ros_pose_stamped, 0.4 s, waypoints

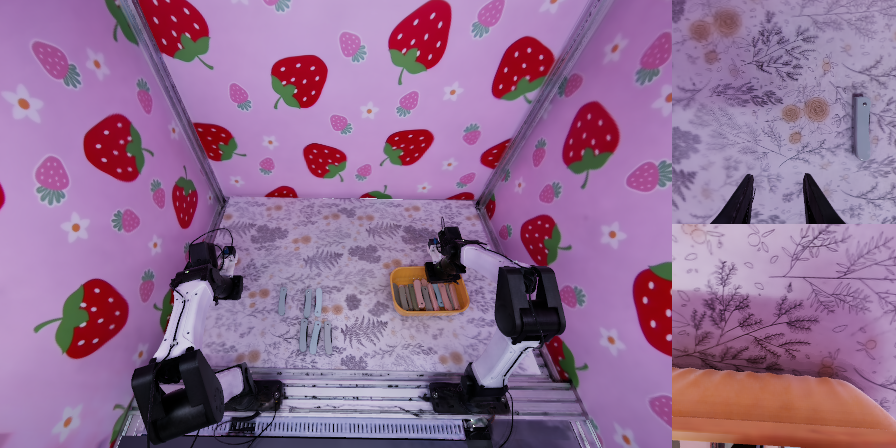R 353 -281 36, 21 3 -98, 10 -99 -1, 25. L 261 368 126, 36 -1 -93, -1 -100 1, 34. Camera -104 52 895, 63 1 -78, 1 -100 0
right_pose: {position: {x: 0.3533, y: -0.2807, z: 0.0360}, orientation: {x: -0.993, y: -0.051, z: -0.104, w: 0.012}}
right_gripper: {position: 0.0249}
left_pose: {position: {x: 0.2610, y: 0.3677, z: 0.1261}, orientation: {x: 0.983, y: -0.003, z: 0.183, w: 0.005}}
left_gripper: {position: 0.0337}

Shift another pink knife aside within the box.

right_pose: {position: {x: 0.3032, y: -0.2866, z: 0.0730}, orientation: {x: -0.995, y: -0.047, z: -0.086, w: 0.008}}
right_gripper: {position: 0.0257}
left_pose: {position: {x: 0.2610, y: 0.3676, z: 0.1262}, orientation: {x: 0.983, y: -0.003, z: 0.183, w: 0.005}}
left_gripper: {position: 0.0336}
